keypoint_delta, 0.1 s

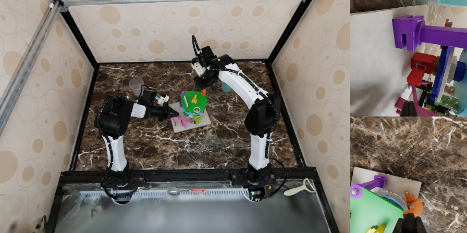R 113 745 575, -18 92 34, 88 0 47, 15. L -11 877 482, 90 43 7, 42 -90 7, 0. Camera 923, -2 88 47, 100 2 0

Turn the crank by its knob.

R499501503506500501494500495 L500500500500500500500500500
